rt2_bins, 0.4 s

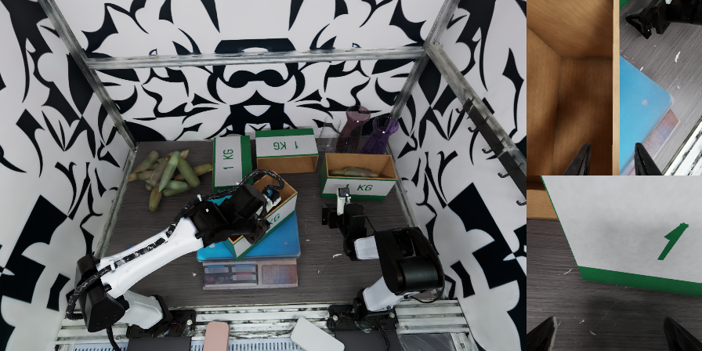R 364 -286 52, 85 1 -52, 5 -100 6, 91. L 226 -6 226, 37 -44 -82, -77 -64 -1, 36. Camera -117 -9 959, 57 -1 -82, -3 -100 -1

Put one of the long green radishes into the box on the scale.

0 128 128 128 128 128 128 0 128 137 172 136 131 125 152
